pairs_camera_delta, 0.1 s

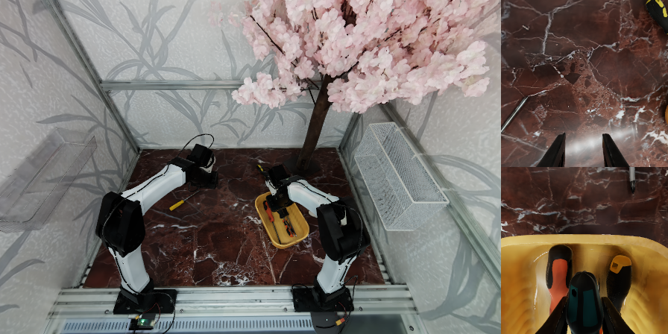R 111 166 941, -10 42 90, 92 -30 24, 30. L -163 70 929, 22 28 94, 97 5 -24, 35. Camera 884, 0 -64 -77

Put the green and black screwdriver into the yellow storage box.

R: position x=+0 y=+12 z=+10 rotation rx=-1.5 ry=+0.8 rz=+0.0 grip=-30 | L: position x=+0 y=+0 z=+0 grip=+1
